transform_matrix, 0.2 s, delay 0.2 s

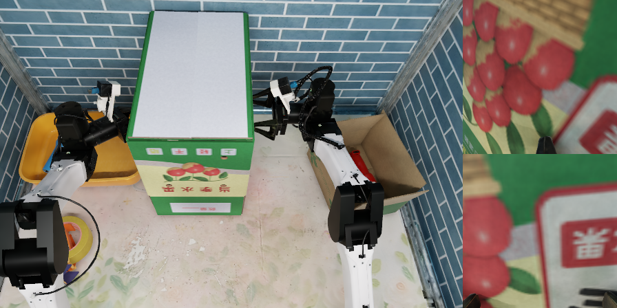R 569 -90 233, 2 100 -1, 100 -2 -8, 93. L 567 189 240, 58 -81 -8, -74 -56 37, 0. Camera -5 5 963, 52 -5 -85, -2 -100 4
right matrix: 0.080 0.997 0.017 0.569 0.010 -0.018 1.000 -0.090 0.997 -0.080 -0.012 0.233; gripper: 0.093
left matrix: 0.345 -0.736 0.582 0.567 0.161 -0.565 -0.809 0.189 0.925 0.373 -0.076 0.240; gripper: 0.000

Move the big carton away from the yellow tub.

right matrix: 0.026 0.999 -0.031 0.548 0.001 0.031 1.000 -0.053 1.000 -0.026 0.000 0.288; gripper: 0.094
left matrix: 0.368 -0.787 0.494 0.539 0.134 -0.481 -0.866 0.154 0.920 0.385 -0.071 0.285
